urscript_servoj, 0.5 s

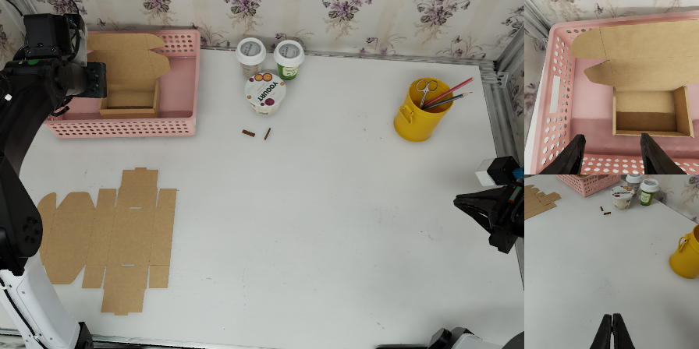R joints -43 79 57 -70 -54 -91, 249 -340 179, 53 63 -57, 76 -65 -1, 0. L joints 3 118 97 -31 -3 6, 539 350 141, 62 10 -78, 2 -99 -11, 50. Camera -24 -2 842, 44 0 -90, -1 -100 0
servoj([-0.7420, 1.3752, 1.0026, -1.2267, -0.9482, -1.5803]) # right
rq_move(255) # right
servoj([0.0585, 2.0516, 1.6967, -0.5408, -0.0573, 0.1111]) # left
rq_move(109) # left

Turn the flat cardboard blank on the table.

servoj([0.0544, 1.9589, 1.5692, -0.5461, -0.0544, 0.1054]) # left
rq_move(0) # left
